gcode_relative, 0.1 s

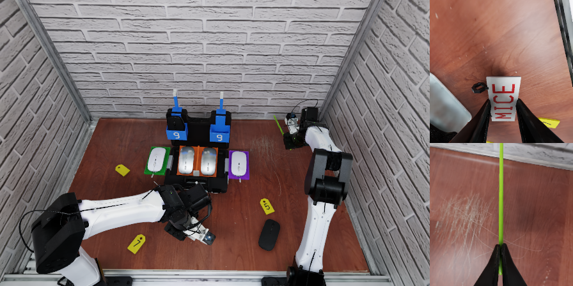R 555 -381 62, 49 9 -87, 18 -98 0, 5. L 178 43 63, 12 -8 -99, -85 52 -14, 43. Camera -119 -43 881, 63 -1 -77, 0 -100 2

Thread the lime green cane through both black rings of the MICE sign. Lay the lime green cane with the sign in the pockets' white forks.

T1 G91 G1 X0.0 Y0.5 Z0.1 A0.1 B0.1 C0.0 S0.0
T2 G91 G1 X0.0 Y0.0 Z0.0 A0.0 B0.0 C0.0 S37.1
